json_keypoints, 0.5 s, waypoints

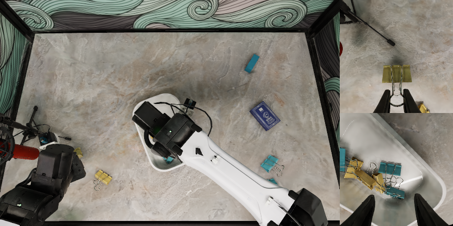R 298 -17 101, 23 -6 -97, -43 -90 -4, 52. L 228 300 84, 45 21 -87, 38 -93 -3, 20. Camera 166 -4 753, 30 1 -95, 0 -100 -1
{"right": {"points": [270.3, -9.4, 217.2, 313.0, 15.7, 102.2, 282.3, -49.4, 99.1]}, "left": {"points": [173.5, 274.7, 188.0, 235.4, 281.7, 83.5, 220.1, 319.2, 84.8]}}

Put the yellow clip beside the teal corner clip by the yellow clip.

{"right": {"points": [276.6, 10.6, 211.0, 324.7, 27.0, 96.5, 287.0, -34.8, 94.7]}, "left": {"points": [178.9, 278.6, 169.4, 238.3, 291.2, 65.4, 231.3, 309.9, 65.5]}}
